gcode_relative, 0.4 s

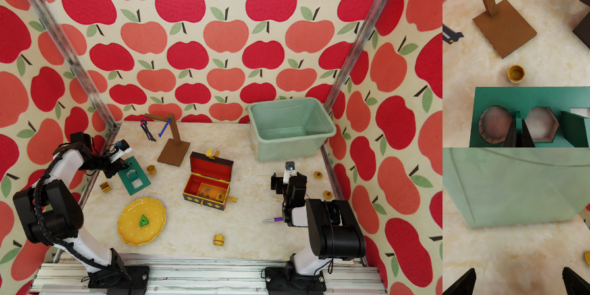R 380 -329 78, 91 -11 -40, -6 -99 13, 93. L 385 347 139, 39 -47 -79, -78 -62 -2, 5. Camera -87 -64 885, 61 2 -79, 1 -100 -1

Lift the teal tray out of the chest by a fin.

T2 G91 G1 X21.8 Y26.6 Z-30.0 A0.4 B0.5 C-3.2 S0.0
